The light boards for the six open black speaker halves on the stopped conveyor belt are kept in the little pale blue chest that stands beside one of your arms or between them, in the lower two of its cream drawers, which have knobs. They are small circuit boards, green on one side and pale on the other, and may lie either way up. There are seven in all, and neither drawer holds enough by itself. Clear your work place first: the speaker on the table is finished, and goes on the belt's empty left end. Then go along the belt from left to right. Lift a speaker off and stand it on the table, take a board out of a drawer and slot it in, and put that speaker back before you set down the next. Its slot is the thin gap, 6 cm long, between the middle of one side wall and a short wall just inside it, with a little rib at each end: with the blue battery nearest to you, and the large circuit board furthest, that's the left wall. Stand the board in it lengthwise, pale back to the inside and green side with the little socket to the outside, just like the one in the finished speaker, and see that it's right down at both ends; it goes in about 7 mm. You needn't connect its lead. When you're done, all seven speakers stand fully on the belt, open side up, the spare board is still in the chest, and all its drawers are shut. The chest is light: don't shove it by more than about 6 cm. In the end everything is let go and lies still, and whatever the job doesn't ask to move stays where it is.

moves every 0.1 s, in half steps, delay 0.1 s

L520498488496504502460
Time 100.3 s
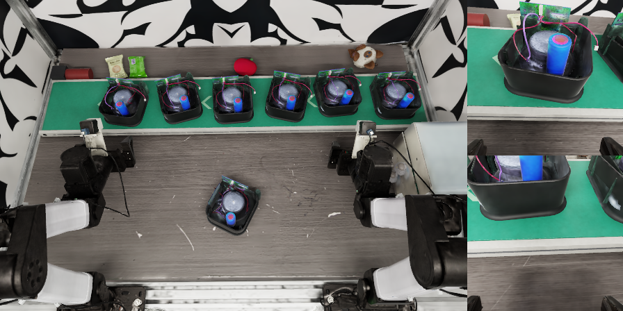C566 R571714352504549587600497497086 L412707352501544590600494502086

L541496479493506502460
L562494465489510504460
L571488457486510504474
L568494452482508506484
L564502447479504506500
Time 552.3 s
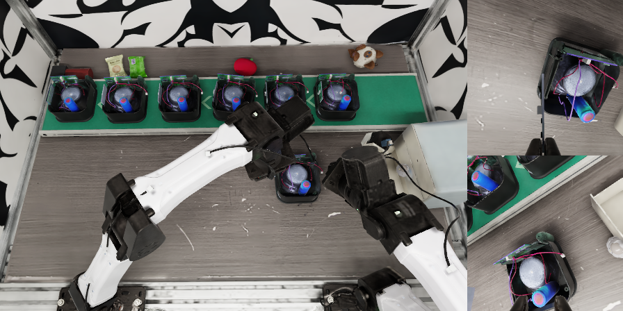C566 R552687323494576565586537465017 L514691325514598513594482530001

R563512492471474456500 L517528514537532533500
R556510494475476461500 L516524515534528531500
R547506497480478468500 L513524519532522527500
R537502499485484475500 L509524520526518522500
R532500503488488480500 L505524522523514516500
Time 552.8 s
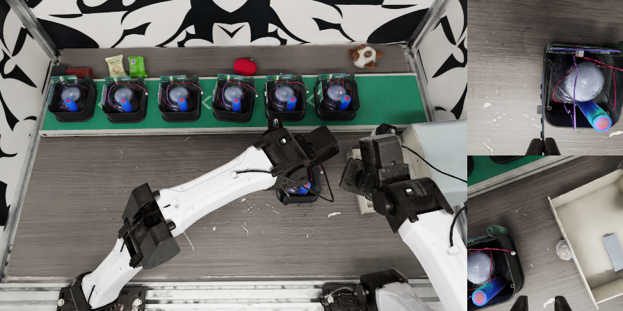C566 R563689321506586551596510473017 L519696323502596528599495509001

R526498506491490482500 L502530520519510515500
R525496507491494485500 L500534516514510514500
R518494510496496489500 L500530516511506512500
R514492509498498493500 L500530513510506510500
R511494509 L498532512508504509500
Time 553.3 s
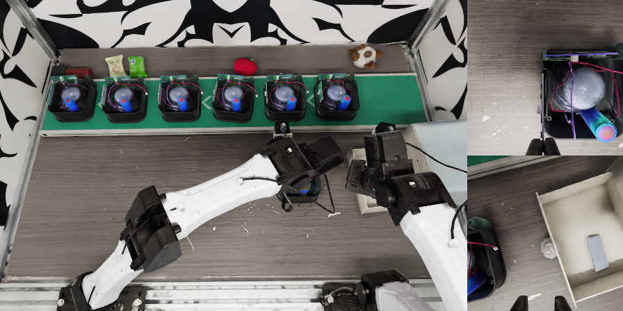C566 R566690320509588547598501478017 L520699324500594535600498504001

R508492509 L497532510506502508500
R507492511 L498524512506502508500
R507492511 L500514513506502505500
R505494509 L498510512506502505500
R505496507 L497512510505502507500
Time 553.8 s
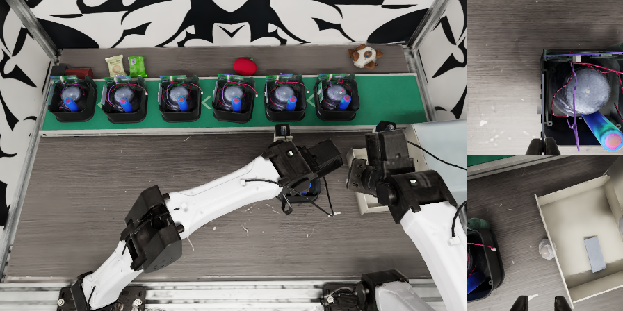C566 R567689321510588547598500479017 L520702324500594535600499503001

R503498503 L495512509505502507500
L495512509504502508500
L495512509504502508500
L496510505503502505500
L497502503
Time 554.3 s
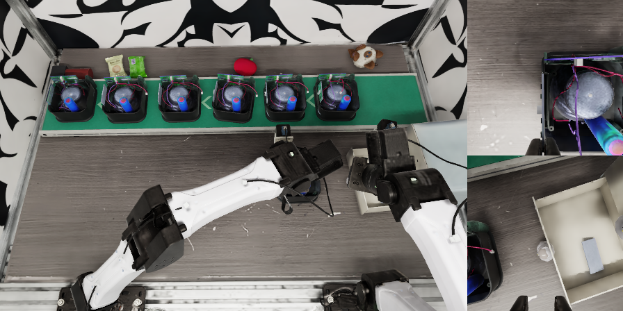C566 R568689321511588547598499478017 L520703325498593536600502502001

L500494503
L500494500
L500494500
L501496498
L501496498
L501496498
L501496498
L501496498
L501496498
L500496500
L500496500
L500496500
L500496500
L500496500
L500496500
L500496500
L500500497
L501504493501498496500
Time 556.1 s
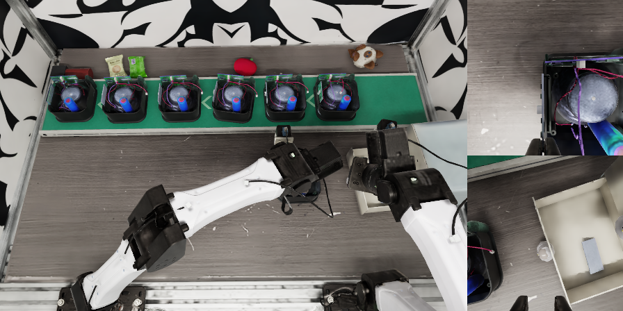C566 R568689321511588547598499478017 L519704325497593537600503502001

L500506490
L504504493501498493500
L508500499502498491500
L509498502502498491500
L509498502502498494500
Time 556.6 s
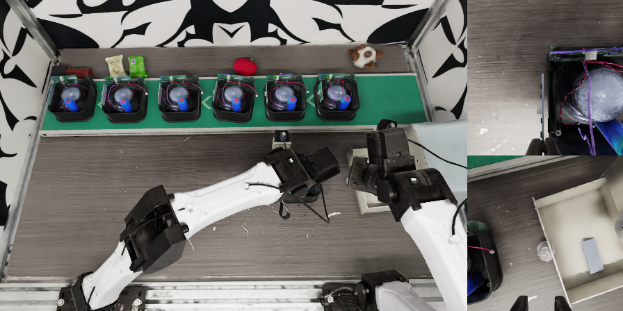C566 R568689321511588547598499478017 L518707323497593537600503502001

L507494501
L506492502
L504492501
L504492501
L504492501
L504492501
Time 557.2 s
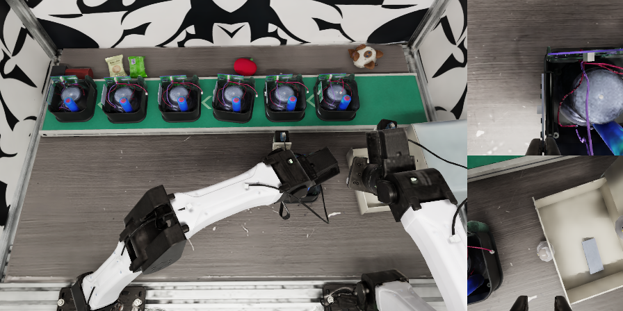C566 R568689321511588547598499478017 L519708324497593538600502502001

L504492501
L504492501
L504494501
L504494501
L503494500
L503494500
L503494500
L503496500
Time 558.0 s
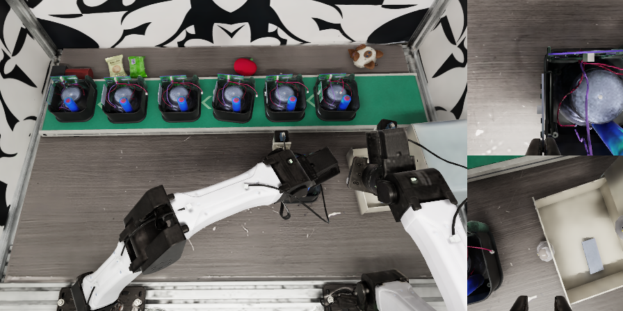C566 R568689321511588547598499478017 L519707324498593538600501503001

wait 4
L504498501
L507498501
L510500500
L508506499
L503516500
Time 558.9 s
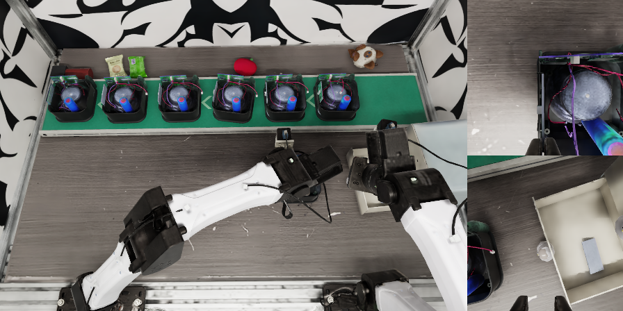C566 R568689321511588547598499478017 L521704324501592539600498502001

L499522502495498506500
L496528499494498508500
L490540497493498512500
L484550495491498514500
L484554495491498514500
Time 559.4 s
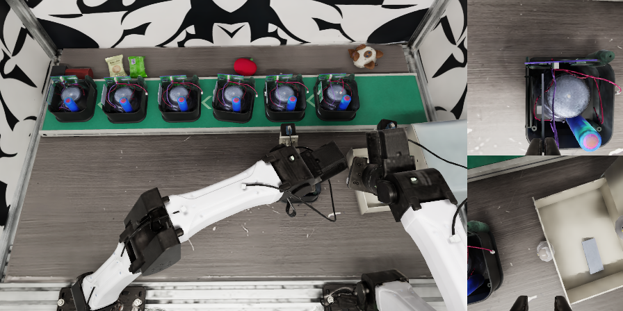C566 R568689321511588547598499478017 L524700325505591541600494502001

L484556495491498514500
L484558495491498514500
L483556496491498514500
L484548495493498512500
L485534496495500509500
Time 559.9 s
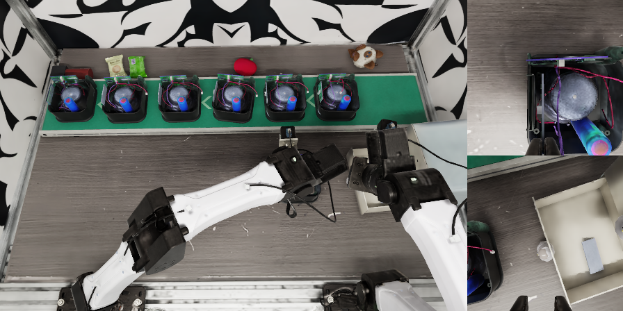C566 R568689321511588547598499478017 L523704324502592540600496502001

L485528496495500509500
L487526497496500507500
L490524497496500507500
L490524497496500507500
L491520498498500506500
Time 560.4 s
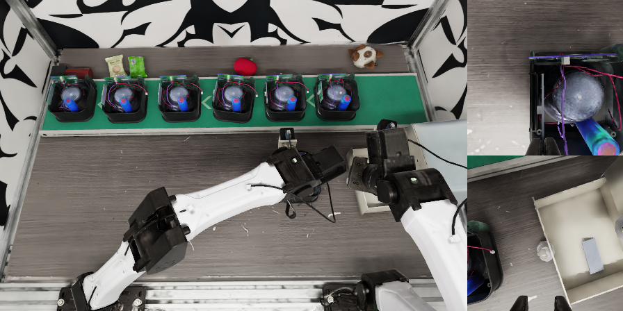C566 R568689321511588547598499478017 L523705324501592539600498503001

L493518496
L494512498
hold
hold
hold
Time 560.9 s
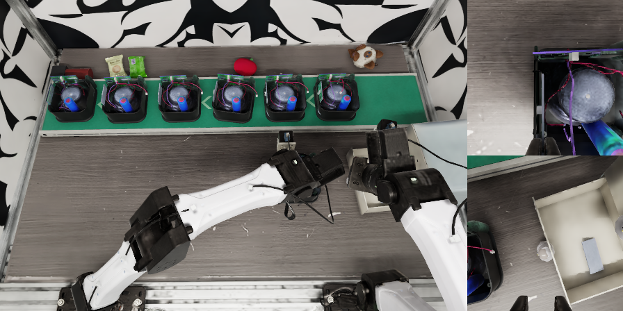C566 R568689321511588547598499478017 L522707324499592538600500503001

hold
L500494500
L500488500
L502482501
L503474503500498500500
L503470503
L502470501
L499476502
L496482502
L497482503
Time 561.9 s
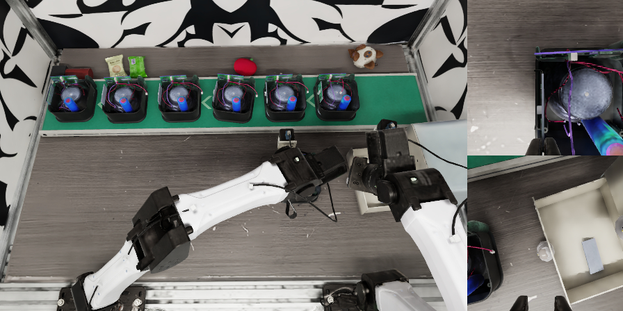C566 R568689321511588547598499478017 L522705323498593537600502503001

L496480505
L495480503
L492478504
L489478504
L489478504
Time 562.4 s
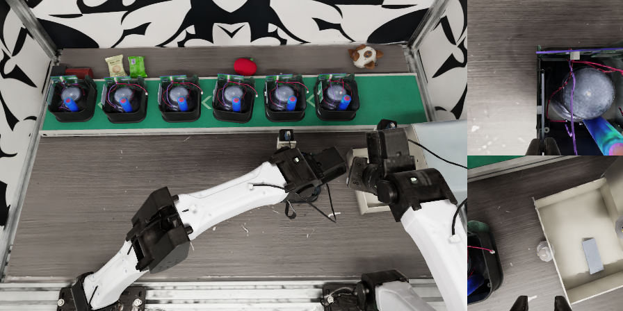C566 R568689321511588547598499478017 L521706323498593537600502503001

L489478504
L489476504
L489476504
L489476504
L489476504
L489478504
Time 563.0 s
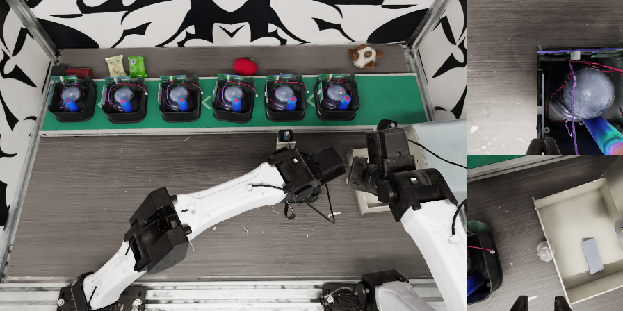C566 R568689321511588547598499478017 L521706323498593537600501503001

L493478505
L502478504
L506480502
L507488501
L507494501
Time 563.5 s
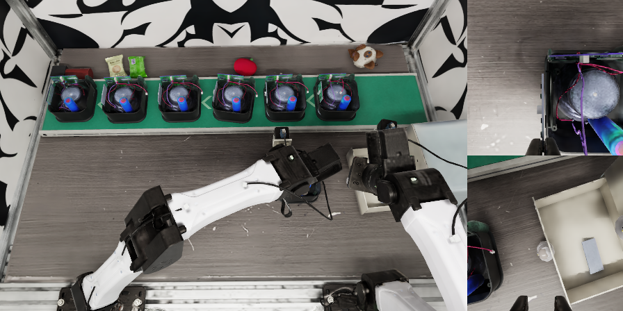C566 R568689321511588547598499478017 L519703324498593537600501504001

L507498501
L507498501
L504498501
L504498501
L504500501
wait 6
L501504498
L503506500
L503510500
L503514500
L501518498
L498522499
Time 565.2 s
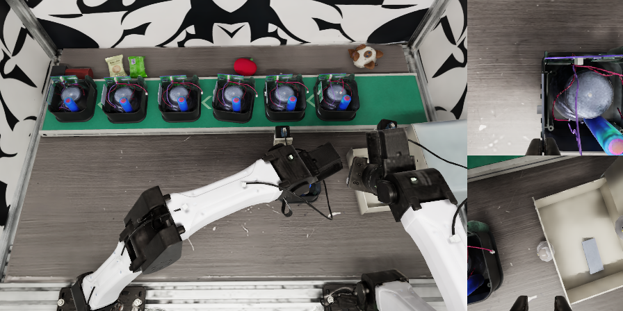C566 R568689321511588547598499478017 L520703324499592538600500503001

L497528497
L495532496497502503500
L495530496
L495528496
L495520496
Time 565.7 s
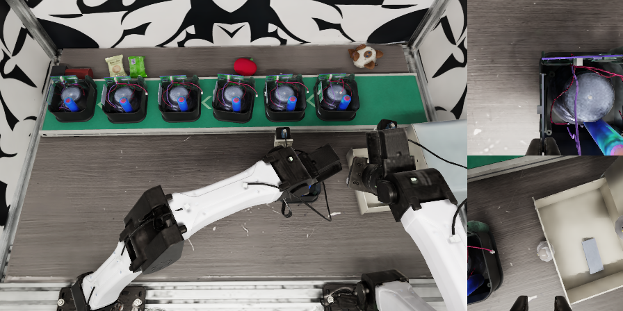C566 R568689321511588547598499478017 L520705324500592539600499503001

L494518495
L494516495
L494516495
L494516495
L494514495
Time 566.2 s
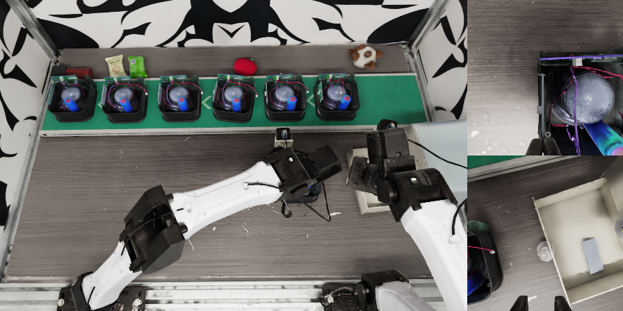C566 R568689321511588547598499478017 L520706324500592538600499503001

L495508496
L498504499
L498504499
L498504499
L498504499
L498504499
hold
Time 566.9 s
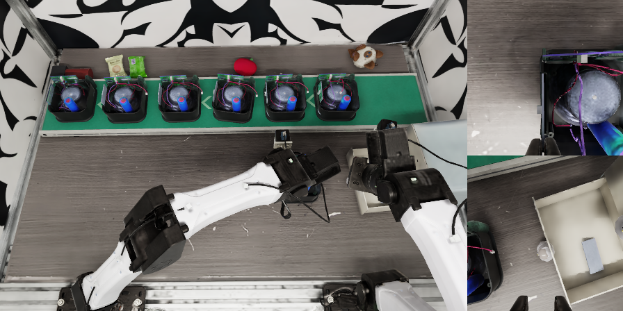C566 R568689321511588547598499478017 L520707324499593538600500502001

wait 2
L500500500
L503502500
L504502501
L509504502
L512504502
L512504502498500499500
L510508503
L509512502
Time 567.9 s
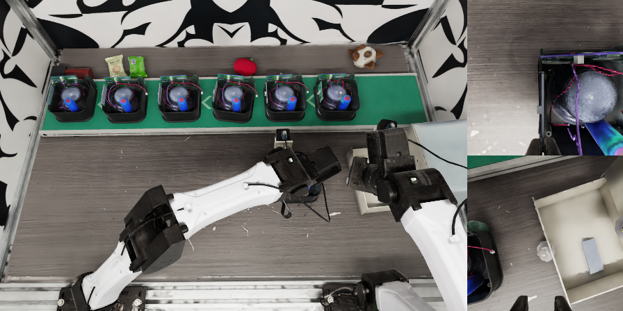C566 R568689321511588547598499478017 L520706324500593538600499502001

L507514501
L507514501
L506516502
L503516503
L503510503
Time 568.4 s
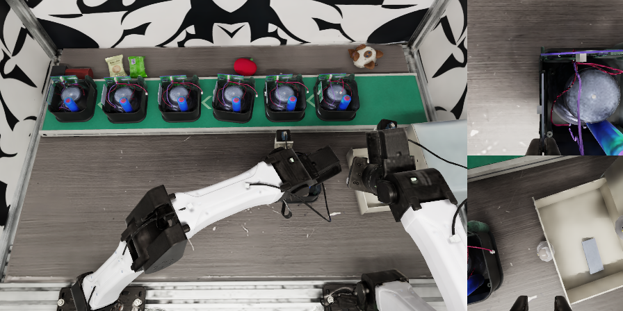C566 R568689321511588547598499478017 L520707324499593537600500502001

L505504504
L505504504
L505504504
L505504504
L505504504
L505504504
L505504504
L503504503
L503502503
L503502503
L503502503
hold
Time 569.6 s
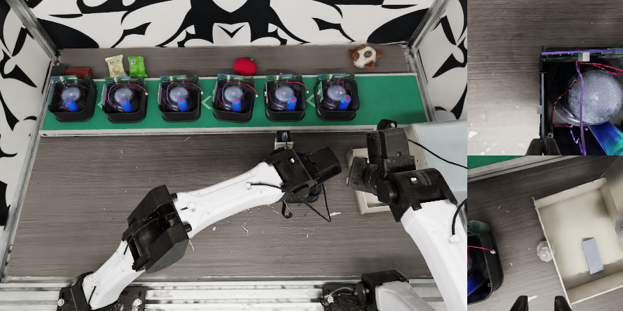C566 R568689321511588547598499478017 L521708324499593537600500502001

hold
hold
hold
hold
hold
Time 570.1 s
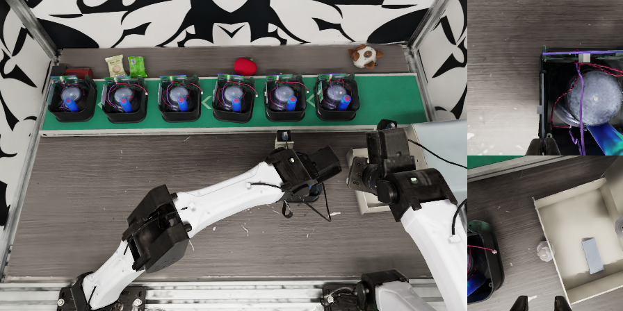C566 R568689321511588547598499478017 L521708324500593537600499502001

L500500500
L501498498
L506496499502502501500
L507494501
L507494501502504501500
L506494499
L504494498
L504494498
L504496498
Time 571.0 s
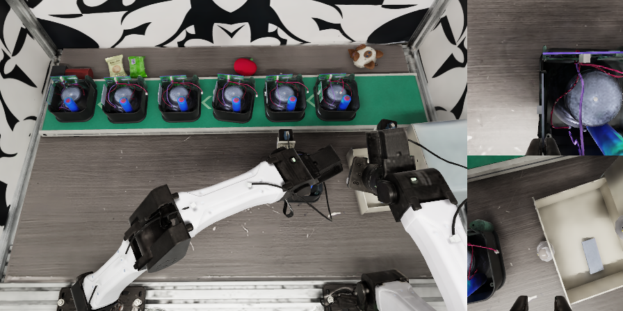C566 R568689321511588547598499478017 L522708325500593537600500501001

L503496497
L503500497
L501502498
L499504502
L497506500
L498506499
L498506499
L498506499
L498506499
L498506499
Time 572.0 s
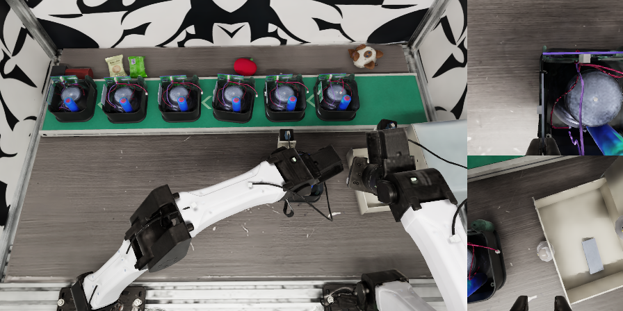C566 R568689321511588547598499478017 L522708325500593538600500500001

L498504499
L497504497
L497504497
L497504497
L497504497
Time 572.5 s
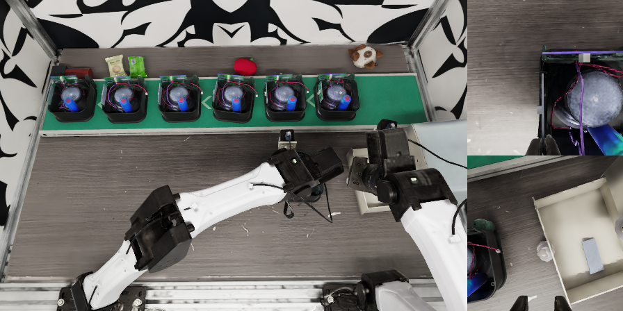C566 R568689321511588547598499478017 L522709325500592539600500500001

L497504497
L497498497
L497492497497502500500
L496484499
L497476500497504500500
L497472500497506500500
L497468500
L496468502
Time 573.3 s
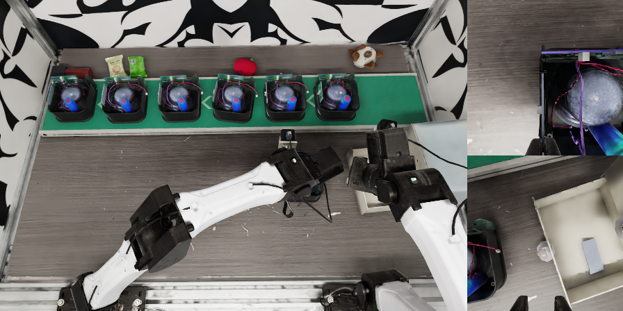C566 R568689321511588547598499478017 L522708325500592538600501498001

L493468502
L492468504
L490466502
L490466502
L490466502
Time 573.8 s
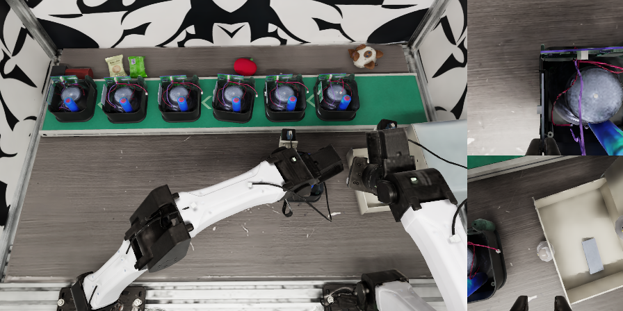C566 R568689321511588547598499478017 L522708325500593537600501496001

L490466502
L490466502
L492468504
L493466505
L496470505
L496478505
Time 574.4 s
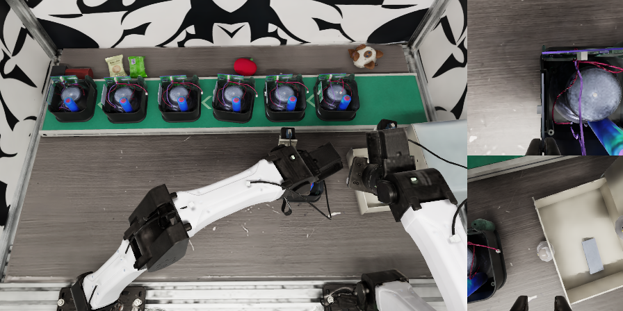C566 R568689321511588547598499478017 L522706325501593537600500496001

L497490503
hold
L499506502
L500506503
L500506500
L500506500
L499506502
L500506500
L500506500
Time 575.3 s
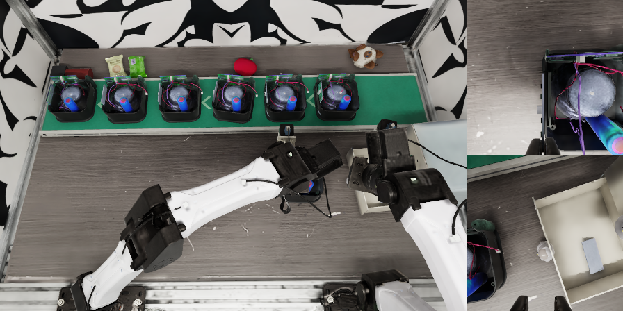C566 R568689321511588547598499478017 L521703325501593537600500497001

L500506500
L500506500
L500506500
L501506498
L500506497
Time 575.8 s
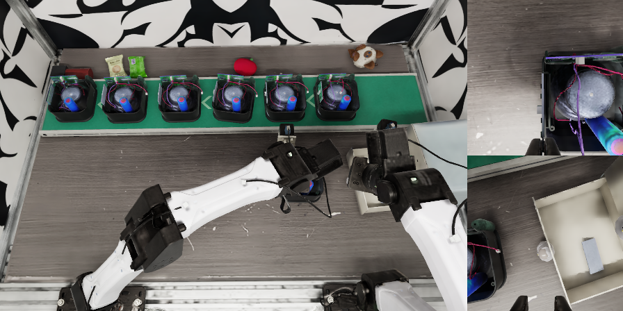C566 R568689321511588547598499478017 L521703325501593538600500497001

L498506499
L498506499
L500504500
L501504498
hold
L500506500
L501508498
L501512498
L501516498
L501518498
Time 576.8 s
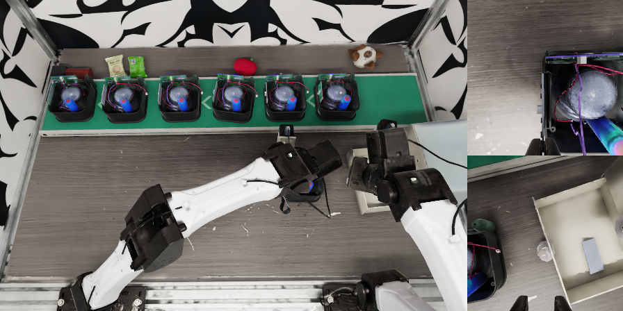C566 R568689321511588547598499478017 L521704325501593538600500497001

L503518500
L503516500
L504516501
L503516500
L503516500
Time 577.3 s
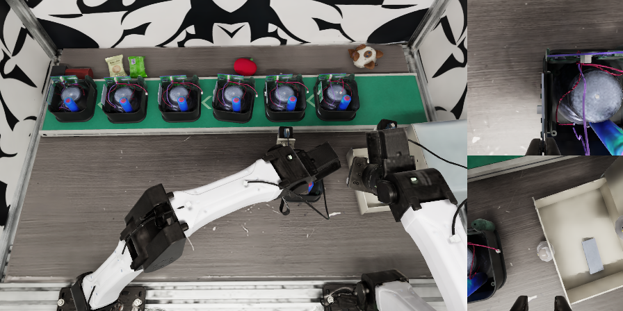C566 R568689321511588547598499478017 L521706325501593538600500497001

L501514498
L501512498
L501512498
L500512497
L501512496
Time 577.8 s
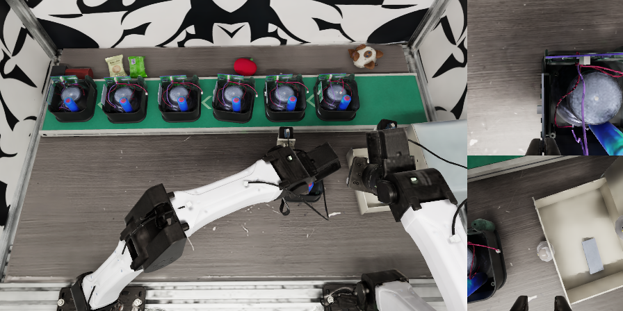C566 R568689321511588547598499478017 L521707326501592538600500497001

L500510497
L500510497
L500510497
L500510497
L500510497
L500510497
L500510497
L500510497
L500510497
L500510497
L500510497
L500510497
L500510497
L500510497
L500510497
L500510497
L500510497
L500510497
L500510497494500501500
L500510497
L500510497
L500510497
L500510497
L498508499
L498508499
L498508499
L498508499
L498510499
L500510497
L500510497
L500510497
L500510497
L500510497
L500510497
L500510497
L500510497
L500510497
L500510497
L500510497
L500510497
L500510497
L500510497
L500510497
L500510497
L500510497
L500510497
L500510497
L500508497
L501506498
L501504498
L503500500
L503500500
L506500499
L508500499
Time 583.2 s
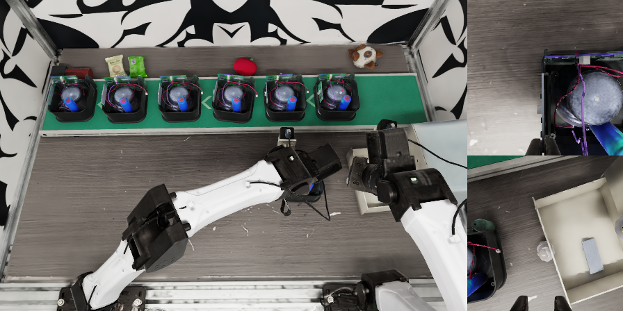C566 R568689321511588547598500478017 L521707326500592538600501497001

L508500499
L508500499
L510502500
L510502500
L510504500
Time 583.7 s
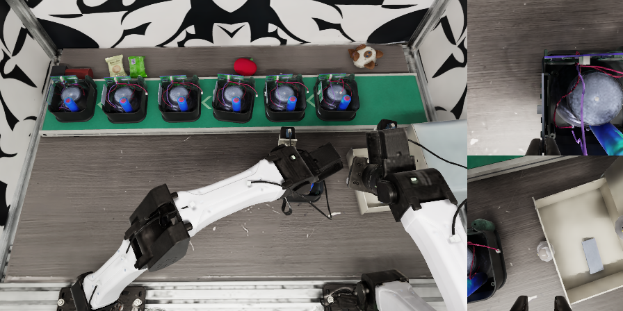C566 R568689321511588547598500478017 L522707326500593538600502497001

L510504500
L508506499
L508506499
L510506500
L508506499
L508506499
L508506499
L508506499
L508506499
L508506499
L507504501
L507502501
L506498499
L504496498
L504494498
L503492497
L503492497
L504492498
L504492498
L504490498
L504490498
L504490498
L504490498
L501492498
L500492500
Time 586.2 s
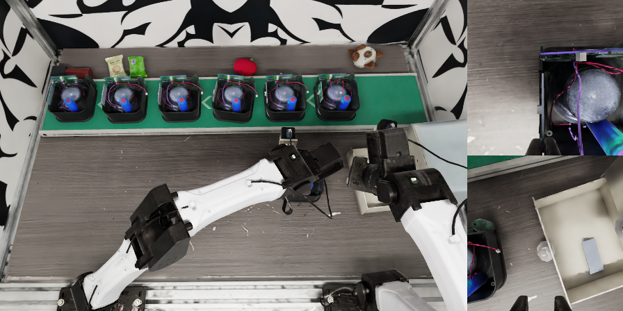C566 R568689321511588547598500478017 L522707325501594535600500497001

L501488506506500499500
L499486507507500498500
L499486507507498498500
L499488507506498499500
L499488507506500499500
L499488507506500499500
L501488506
L499490504
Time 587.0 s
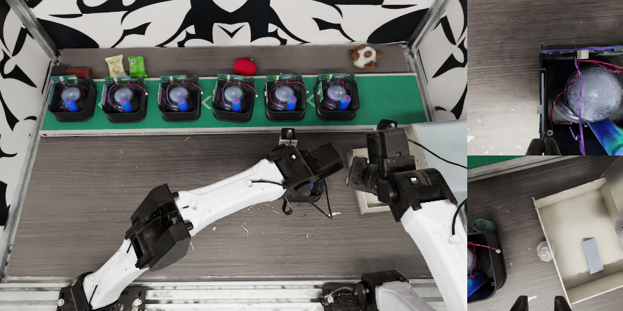C566 R568689321511588547598499478017 L522708325501594535600500497001

L499490502
L500492500
L498492499
L498492499
L498494499
L500494497
L500494497
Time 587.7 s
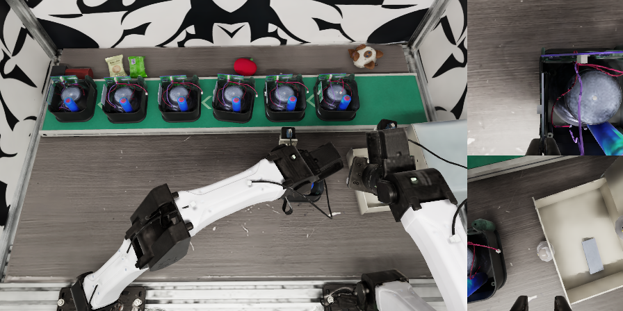C566 R568689321511588547598499478017 L522707325501593537600501497001

L498496499
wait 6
L498504499
L498506499
L498508499
L501508498
